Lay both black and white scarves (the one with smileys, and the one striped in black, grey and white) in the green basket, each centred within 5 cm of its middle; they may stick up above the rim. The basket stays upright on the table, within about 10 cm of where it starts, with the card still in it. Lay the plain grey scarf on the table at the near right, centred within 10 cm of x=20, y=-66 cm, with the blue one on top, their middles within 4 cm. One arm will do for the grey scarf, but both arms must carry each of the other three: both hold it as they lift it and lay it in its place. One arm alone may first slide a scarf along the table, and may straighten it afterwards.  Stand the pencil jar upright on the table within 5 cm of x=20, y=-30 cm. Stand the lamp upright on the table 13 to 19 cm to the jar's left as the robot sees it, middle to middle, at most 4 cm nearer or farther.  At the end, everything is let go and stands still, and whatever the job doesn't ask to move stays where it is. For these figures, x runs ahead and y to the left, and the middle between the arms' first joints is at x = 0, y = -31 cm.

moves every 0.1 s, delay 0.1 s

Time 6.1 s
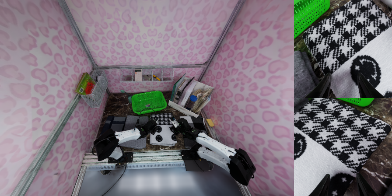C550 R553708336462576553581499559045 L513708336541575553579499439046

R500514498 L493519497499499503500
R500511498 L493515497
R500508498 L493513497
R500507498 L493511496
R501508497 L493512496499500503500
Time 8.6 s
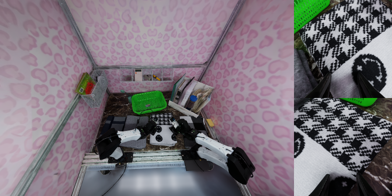C550 R552711337460574554579499561045 L513711336541574553580500440046

R501501499 L497505497
R501501499500501500460 L496505498499500502460
R500501500500501500460 L496505497499500502460
R501500501501501500476 L497505496498501502476
R502499503501501499492 L497504498499500501492
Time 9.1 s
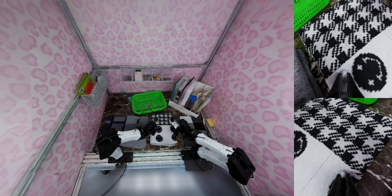C550 R552711336459575552579501562009 L513712336540574553580500440009

R502499503501501499492 L497504498499500502492
R501499502501501499492 L497504498499500501492
R501499502 L497504498
R501499502 L497504498
R502499503 L497504498
R501499503 L497504498
R501499502 L496504498
R501499502 L496504498
R501499502 L497504498
R501499502 L497504498
R501496501 L497501496
R501494500501500500492 L498498494498499502492
R501494499501498500492 L503492492499498501492
R501495497 L508486490499496501492
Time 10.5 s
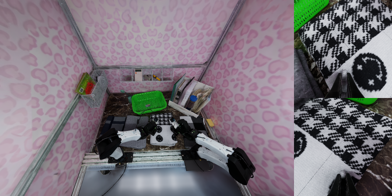C550 R552711336459575552579500562009 L513712336540574553580500440009

R500496496500497500492 L513476490499496501492
R500496497500497500492 L518467492499496500492
R500496498 L518466495500497498492
R499494500 L519466497501498496492
R498494501501499503492 L520466499501498494492
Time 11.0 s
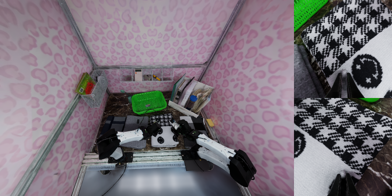C550 R553711334459576550576498565009 L515708332532578553582505443009

R498494502501499503492 L521466500501499493492
R497494502501499503492 L521466501502499492492
R497494502501499503492 L521466502503499491492
R497494502501500504492 L521468503504499490492
R497494503501500503492 L521467503504500490492
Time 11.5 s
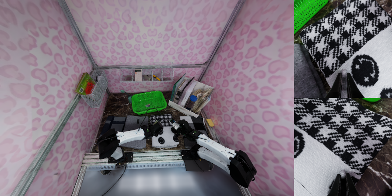C550 R553711333459576550575498566009 L516705330529581552583506445009

R497494503501500503492 L520465504504500490492
R497495503502500503492 L520462505504500489492
R497494503502500502492 L520462505504500489492
R497495503 L520465505504500489492
R498496503 L519466505505500489492
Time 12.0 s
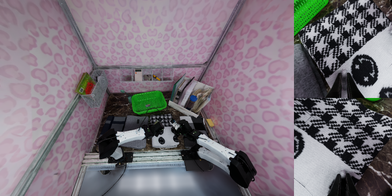C550 R553711333458576549575500566009 L517703330528581551583507445009

R498496503 L519468505505500489492
R498496503 L519469505505500488492
R498496503 L519469506505500488492
R498496503 L519469506505500488492
R498496503 L518470506505500489492
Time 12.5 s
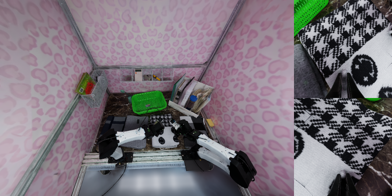C550 R553711333457576549575500566009 L517702330527581551583507445009

R498496503 L517472506504500489492
R498496503 L515476506504499490492
R497496502 L512481506504499491492
R497496502 L510487506503499492492
R497496502 L508492505502499494492
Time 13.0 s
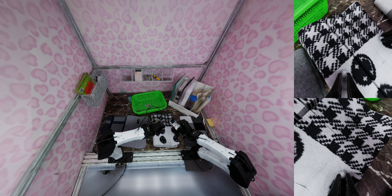C550 R554711333458576549575499566009 L520696330532578553583504444009

R497497502 L506497503501499496492
R496497502 L500504500
R496497501 L496508498498500503492
R497497501 L494510498498500505492
R498496501 L494509498498500505492
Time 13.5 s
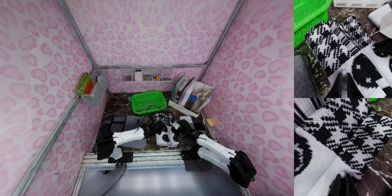C550 R554711333459576550576499565009 L523692332538574556584499445009

R498498501 L494509498498500504492
R498498501 L494509498498500504492
R498498501 L495509498498501504492
R498498501 L496508498499501504492
R498498501 L497507498499501503492
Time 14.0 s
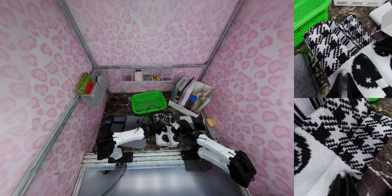C550 R553711333458576550576499565009 L522693332537575556584500445009

R499498501 L498505498
R499498501 L499503499
R499498501 L500502499
R499498501 L500502499
R500498501
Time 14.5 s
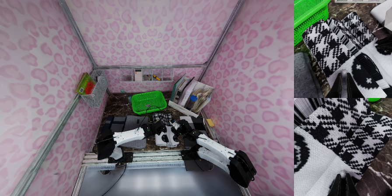C550 R553711333458576549575499566009 L522694331535576555584501445009

R500498501
hold
hold
hold
hold
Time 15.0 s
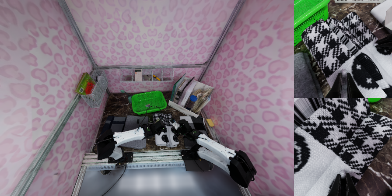C550 R553711333458576549575499566009 L522694331535576555584501445009

hold
hold
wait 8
R500488500 L501486500
R500475500 L501474500
R500454500 L501451500
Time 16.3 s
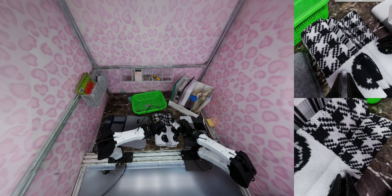C550 R553709334457576550575499566009 L521694331534576555584502445009

R501442499 L501432500
R502435498 L499420500
R501437492497498499492 L495418498
R500452491494497498492 L490428501
R498464494492496497492 L487442504
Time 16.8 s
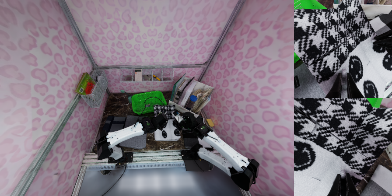C550 R553680338458570557578497562009 L524669333537574555583499445009

R493484506491495497492 L482466516499498504492
R488498518491494497492 L479483528499498506492
R489509515492494497492 L481495525499498506492
R487510519495493498492 L483496527500499504492
R486507525498494499492 L485492529
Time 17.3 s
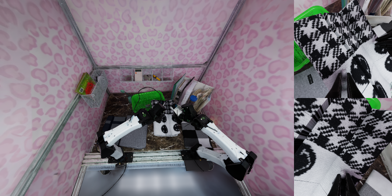C550 R549671344458574552577499564009 L519658340534576555585500447009

R483502536500495500492 L484488537503499499492
R485501530501495500492 L488487531503499499492
R486502531501496500492 L490487531504500498492
R487503532500496500492 L491485533505500498492
R483503539500496500492 L489485540505500498492
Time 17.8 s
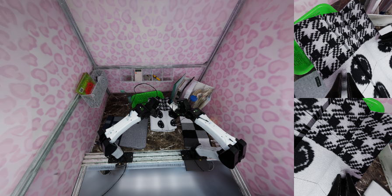C550 R544672356457575549574499567009 L513660351531578554586501449009

R486504531501496500492 L491485533505499498492
R487504530501496500492 L492486532504500498492
R487504532500495500492 L491485534505500498492
R484504539500495500492 L489484540505500497492
R486505530500495500492 L491486533505500498492
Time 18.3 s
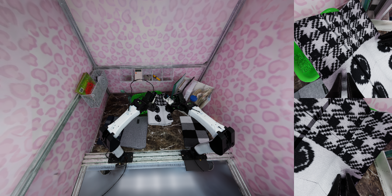C550 R538672370455575549573498568009 L507660365530578555587501451009

R487507528499496500492 L491487531504500498492
R486507530499496500492 L491486533504500498492
R483507538499495500492 L489484540505500498492
R487509528498495499492 L490487532504500499492
R487511526498495499492 L490489531504500499492
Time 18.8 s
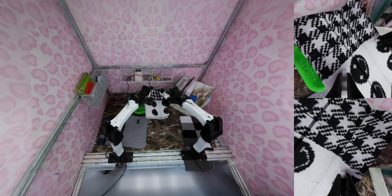C550 R531671385454573550571497570009 L501660379529577557589501454009

R487511527497495499492 L490489532504500499492
R484510534497495499492 L488487538504500499492
R487512525496495499492 L490489530
R487515522496494499492 L489492528
R487516522494494499492 L488493528501500500492
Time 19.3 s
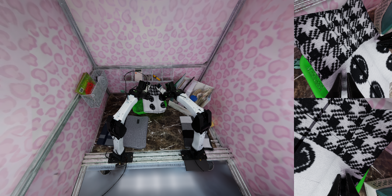C550 R526670400453572552570495571009 L496659392528575560590501457009

R483515531495494499492 L487491535
R483521530495494499492 L485498535
R485528524493494499492 L484507530500500500492
R489537513493494499492 L488519518499501500492
R493542506493495500492 L491525510500501499492
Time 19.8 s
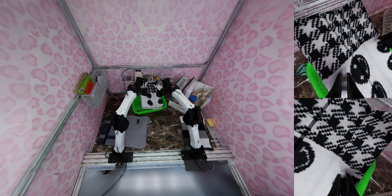C550 R520673413452573549568495573009 L489662405526576559591501459009

R498539499493497499492 L496519504
R499540497493497499492 L493517500502502498492
R498538498494497500492 L491508497505502497492
R498536498495498500492 L493500496506502496492
R499534499495499500492 L492503496506502496492
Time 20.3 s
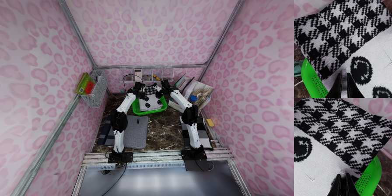C550 R519681413451575545566497575009 L484680406524580555591501459009

R500530501496500500492 L492507498505502497492
R500526501496500500492 L493507498504501497492
R501530500495501498492 L495513498502501498492
R501535499494501497492 L497519496501501499492
R502537498493501497492 L497519495
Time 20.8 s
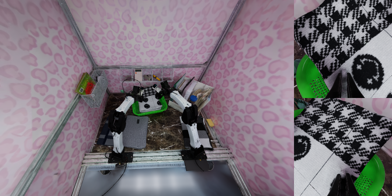C550 R518684414450574545565497576009 L480689406526578557591501458009

R502547498493501496492 L498524494497500500492
R502552498493501496492 L497527492495499501492
R502553498493501496492 L498530492493499501492
R502549498493501496492 L498531493493499502492
R503546498493501496492 L497530494493499502492
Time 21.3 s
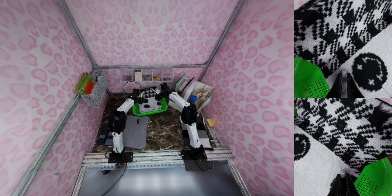C550 R518692414452577543565498576009 L480696406527577558590501457009

R503542498494501496492 L497528493494499502492
R503537499495501497492 L497524493494499502492
R503533499496501497492 L497522494494499502492
R503531499497501497492 L497521494494499502492
R503532499497501497492 L497522494494499502492
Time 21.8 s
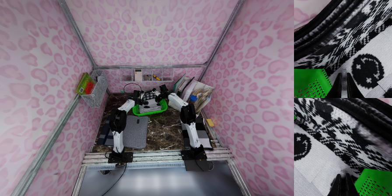C550 R518699414453579540565500576009 L480702406526578556590501457009

R503532499497501497492 L497522494495499502492
R503530499497501497492 L497519494495499502492
R503528499497501497492 L497516494495499502492
R503526499497501497492 L496513494495499502492
R503525499497501497492 L496512494495499502492
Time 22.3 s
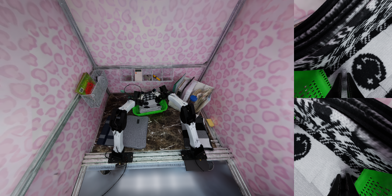C550 R518701414453579540565500576009 L480705406526579555590500457009

R503525499497501497492 L496512494495499502492
R503525499497501497492 L497512494495499502492
R503522499497500497492 L497511494496499502492
R503515499 L497508494496499501492
R503507498 L497504496497499501492
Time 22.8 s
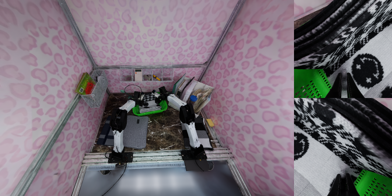C550 R518707414454580538565501576009 L480707406526580554590500457009

R502503498 L497504496497499501492
R502503498 L498504495
R503503498 L498504496
R502503498 L499503496
R502503498 L499502497
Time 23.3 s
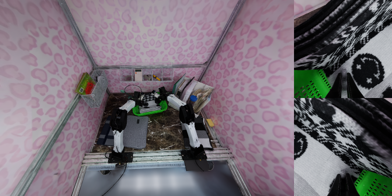C550 R518707413455581538564500577009 L480707405526581553590500457009

R502502498 L500502498
R502502499
R503502499
R503502499
R503501500
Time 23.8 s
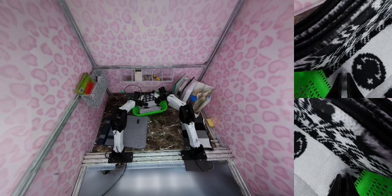C550 R518707413455581538564500577009 L480708404525581552591499458009

R503501500
R502501500
R502501500
R502501500
R502501500
R502501501 L500498501
R502501501 L500498501
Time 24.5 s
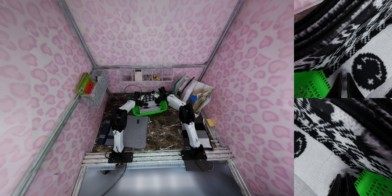C550 R518707413455581537564500577009 L480708404525582552591499458009

R502500501 L500498501
L500498501
L500498501
L500498501
L501498501
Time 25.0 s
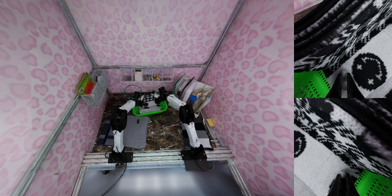C550 R518708413455581537564500577009 L480708404525582552591499458009

L501498501
hold
L500498501
L500498501
L500498501
L500498501
R501499501501501500517 L500498501501500500517
R501499501501501501517 L501498501501500500517
R501499501501500501514 L501498501501500500514
R493498496500497502500 L501495506503500499500
R490499494500496502500 L501494507504500499500
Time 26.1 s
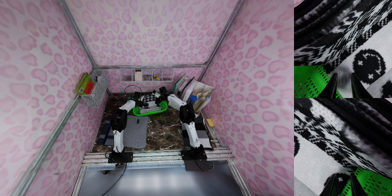C550 R521708415458582540568499574025 L479709402524584549591499458024

R488499493500496502500 L502494507504500499500
R489487492500496502500 L503482505505500499500
R490474492500496502500 L502470504504500499500
R491452490501496502500 L501449501505500499500
R491430489502496502500 L500429499505500499500
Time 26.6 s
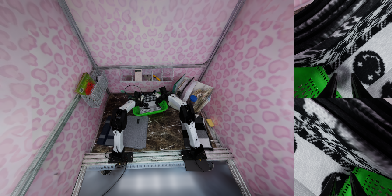C550 R522707415459582539568499573025 L480708403525583550591499458025

R493421487503498503500 L501423493505499499500
R496423482503499503500 L501425487504498498500
R505444468500504503500 L504448474501495497500
R512459460498508504500 L507469464498492495500
R518473454498513506500 L509487458496488493500
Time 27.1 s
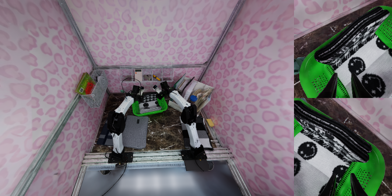C550 R522688411458581541569499573025 L481684403526578557591500458025

R519477460500516507500 L510496456495486491500
R517479467502516508500 L509498461496485491500
R515478472504517509500 L509494466499484490500
R516479471504518509500 L509490468501483489500
R516480471504518509500 L509489469502483489500
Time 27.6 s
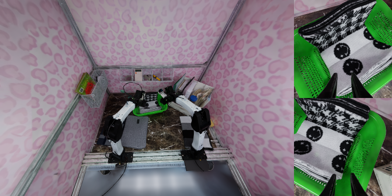C550 R533687393463582543581506558025 L487685386525581554595491470025

R517479471504518509500 L509488469502483488500
R517481470504518509500 L509490470501482488500
R518483470503518509500 L508492470501482488500
R519485470502518508500 L509493470500482489500
R521486470502518508500 L509494470500483489500
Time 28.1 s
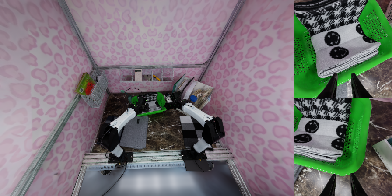C550 R542685379467580549591514539025 L494684372525578557597480485025

R522488468502518507500 L509494470500483489500
R526491468501516506500 L512496471501484490500
R529492470502515505500 L515498473501485491500
R531494472501514504500 L517499475501486491500
R524495480501511503500 L509499484501488493500
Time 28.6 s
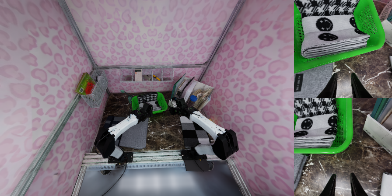C550 R552684366471579555596520522025 L502685359526577559595470497025

R528497482501509501500 L511499487501489494500
R532501481500508500500 L516499487501490495500
R539505476499508499500 L523501485502491495500
R528501481500505500500 L519502489501493496500
R527502481500503499500 L521504494501494497500
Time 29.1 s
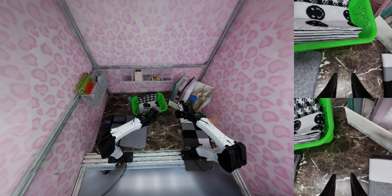C550 R565685359478578558597522508025 L512686351527576559594465502025

R530504482500501498500 L525503496502495498500
R537507478499500497500 L533503495502496497500
R526504482500498497500 L527501495502497497500
R523504482500497497500 L526501497502496497500
R525506482500496497500 L528501497503496498500
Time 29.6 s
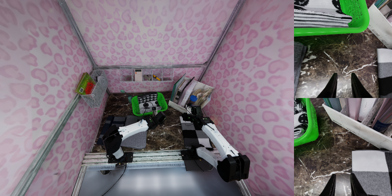C550 R579687353484578560598519501025 L523690346528576558593464502025

R534508479499498497500 L535502496503497498500
R524505483500497497500 L527502495502498498500
R520505483500495498500 L525503495502498499500
R522506482500494498500 L527503496502497498500
R531508479500496498500 L534504495502497498500
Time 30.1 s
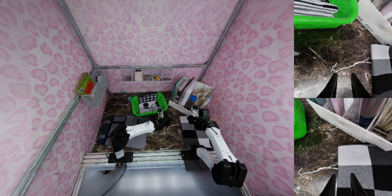C550 R593690348489579560599516497025 L536692344530575559593463500025

R520505483500495498500 L526505495
R516505484501493498500 L526505494501498499500
R518505484501493498500 L527505495502498499500
R529507481501495497500 L534506494
R518505486501494498500 L524507494
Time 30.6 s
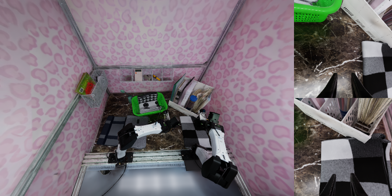C550 R607693342494580560599513493025 L549694341533574558592460498025

R516506487501492498500 L524508493501498501500
R518507486501492499500 L524508494
R527508482500495499500 L531508493501498501500
R517505487501494499500 L521509494
R516502490502493498500 L520512491501499503500
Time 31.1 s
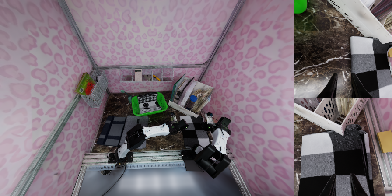C550 R621698336498581559599510489025 L564697337537573558591458495025

R521500490503494497500 L522512492501499503500
R528501488503496497500 L528511493
R522497492504495497500 L521511493
R519493497505494496500 L515514494500498503500
R517492500505494496500 L510513496500498503500
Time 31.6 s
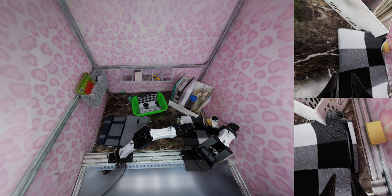C550 R631702330499582557599510489025 L576700333539572557590458492025

R517494500505495496500 L510512498501497503500
R515494500504496496500 L509512498501498503500
R511493501505496497500 L506511497501498503500
R508493504505496497500 L500513499501497503500
R505495505504496498500 L497514501501497503500
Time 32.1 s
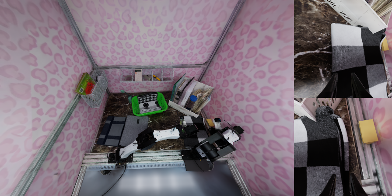C550 R637705327500582557599507490025 L582702332540573556590457491025

R502497506504497498500 L496515502501497503500
R501499505504497499500 L496516502501497503500
R500501504504498500500 L497518502501497503500
R497504503503498501500 L497518501501497502500
R495503502503498502500 L496516501501497502500
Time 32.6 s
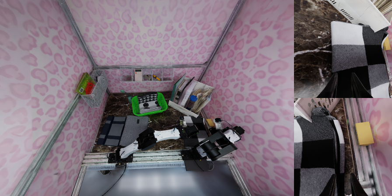C550 R639705328502581559600504491025 L582704332539573556590458492025

R495500503503498502500 L496513501501497502500
R495498503503498502500 L495512501501497503500
R495497503503498502500 L495511501501497503500
R494497503503498502500 L495511501501497503500
R494498502503498502500 L495511501501498503500
